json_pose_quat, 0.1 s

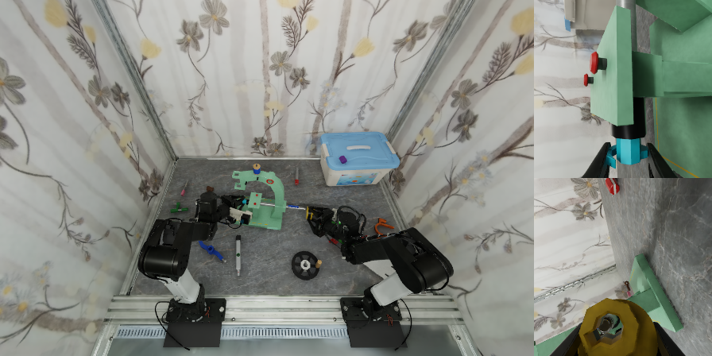R 332 -125 95, 74 60 -29, -40 5 -91, 53. L 391 166 105, 68 -65 -35, -38 9 -92, 30. Camera -126 60 897, 63 0 -78, 0 -100 0
{"right": {"position": [0.332, -0.125, 0.095], "rotation": [0.569, -0.666, 0.450, -0.173], "gripper": 0.053}, "left": {"position": [0.391, 0.166, 0.105], "rotation": [0.169, -0.396, 0.719, -0.546], "gripper": 0.030}}

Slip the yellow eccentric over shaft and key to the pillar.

{"right": {"position": [0.333, -0.123, 0.104], "rotation": [0.582, -0.661, 0.439, -0.177], "gripper": 0.039}, "left": {"position": [0.390, 0.164, 0.105], "rotation": [0.167, -0.392, 0.720, -0.548], "gripper": 0.017}}
